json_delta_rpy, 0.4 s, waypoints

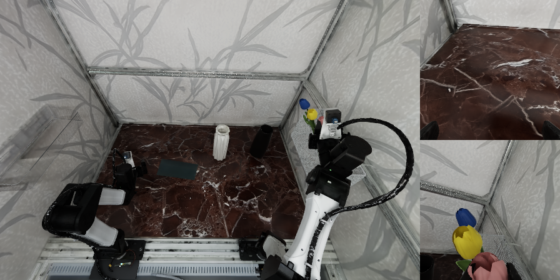R 319 -448 471, 97 -25 3, -25 -90 36, 27. L 384 336 77, 90 25 -37, 25 -97 -5, 93. Camera -86 -54 865, 63 -2 -78, 0 -100 3

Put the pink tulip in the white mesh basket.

{"right": {"position": {"x": -6.0, "y": 2.2, "z": 5.9}, "rotation": {"roll": 0.2, "pitch": -1.1, "yaw": 0.0}, "grip": 0.23}, "left": {"position": {"x": 0.1, "y": 0.1, "z": 0.3}}}
